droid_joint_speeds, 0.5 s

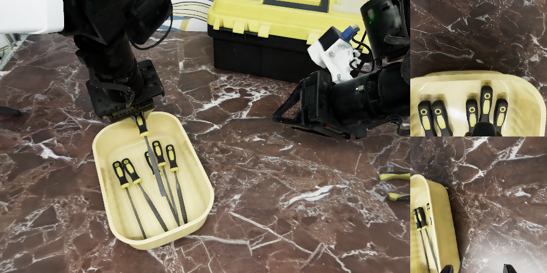R joints 20 74 51 -30 -22 26, 295 -127 146, 38 56 -74, 14 -82 -55, 38. L joints -33 102 82 -57 -9 -57, 335 119 110, 25 0 -97, 41 -91 11, 16. Camera -9 -10 481, 63 3 -78, 3 -100 -1

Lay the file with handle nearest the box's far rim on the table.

[0.09, 0.12, 0.17, -0.16, -0.24, 0.11, 0.60, -0.08, -0.19, -0.39, 0.72, 0.39, -0.05, 1.00]
